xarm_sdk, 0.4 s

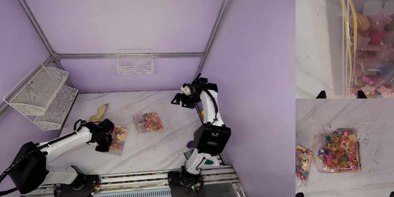R 377 -289 250, 33 51 -79, 13 -86 -50, 92. L 172 164 60, -2 -10 -99, 98 -19 0, 32. Camera -116 -64 842, 67 -3 -74, -3 -100 2
right.set_servo_cartesian([376.7, -288.5, 249.7, -147.7, -20.3, -3.6])
right.set_gripper_position(850)
left.set_servo_cartesian([172.0, 164.2, 60.4, -179.7, 6.0, 79.2])
left.set_gripper_position(292)

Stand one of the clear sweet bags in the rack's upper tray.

right.set_servo_cartesian([376.7, -288.5, 249.7, -147.6, -20.4, -3.6])
left.set_servo_cartesian([176.9, 160.5, 40.2, -180.8, 6.1, 79.2])
left.set_gripper_position(283)
